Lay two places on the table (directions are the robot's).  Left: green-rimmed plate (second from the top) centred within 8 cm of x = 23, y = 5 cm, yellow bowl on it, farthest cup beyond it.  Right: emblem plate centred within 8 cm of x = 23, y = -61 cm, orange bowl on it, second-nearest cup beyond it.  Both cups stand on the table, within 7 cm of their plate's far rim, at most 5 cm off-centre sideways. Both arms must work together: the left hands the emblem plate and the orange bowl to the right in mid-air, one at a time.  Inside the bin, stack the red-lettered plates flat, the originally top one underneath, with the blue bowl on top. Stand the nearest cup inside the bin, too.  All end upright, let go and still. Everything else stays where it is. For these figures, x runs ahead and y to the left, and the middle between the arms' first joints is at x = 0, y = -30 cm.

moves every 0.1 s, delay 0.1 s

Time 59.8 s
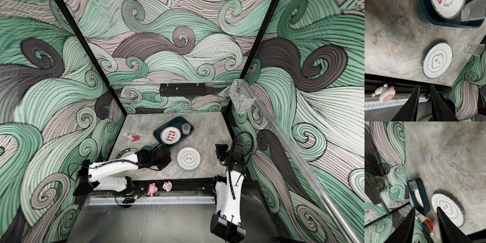C549 R563677343480563575513578439041 L483693324539587531571450550023

L538513503504500493500
L529506506504498492500
L520511506504498493500
L514514506504498494500
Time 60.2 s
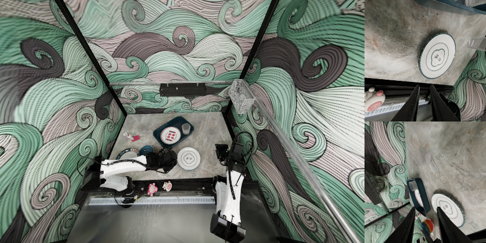C549 R563677343480563575513578439041 L490698323541586531571449548023

L512517506503498495500
L512513506503498496500
L512509506503498495500
L512506506503498495500
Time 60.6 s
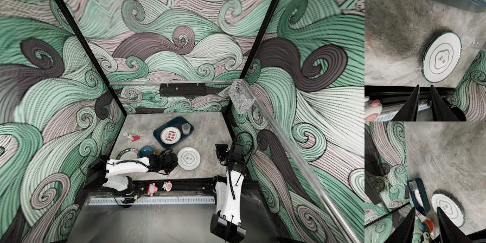C549 R563677343480563575513578439041 L491705323541586531571448548023

L510506506503498495500
L509505506503498496500
L508505506503498496500
L508505505503498496500
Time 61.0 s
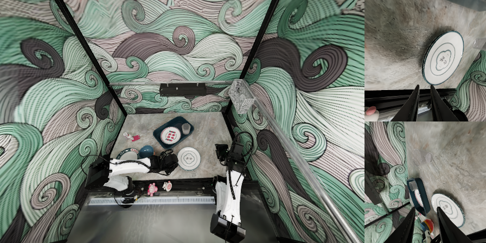C549 R563677343480563575513578439041 L491708323542585531570448548023

L508506505503498496500
L508503505503498497500
L508499506503498497500
L508496506503498496500
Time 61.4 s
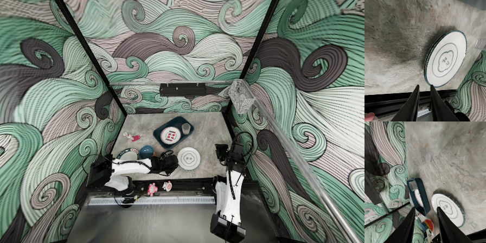C549 R563677343480563575513578439041 L491710323542585531570447548023

L507496505502498496500
L507496505502498497500
L506497505502498497500
L505497504502499498500
